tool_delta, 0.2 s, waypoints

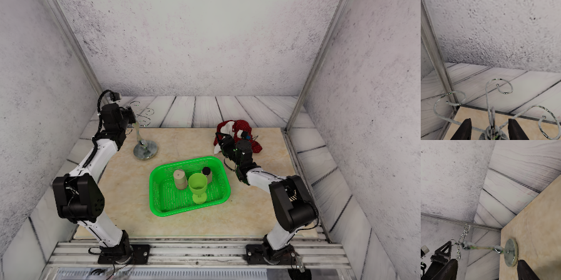R 42 648 591, -53 7 84, 25 96 8, 61. L -413 543 687, -20 18 96, 98 0 20, 34. Camera 888, 0 75 67, 100 1 0

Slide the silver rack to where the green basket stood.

R500500500500500500499 L503503511498501501499
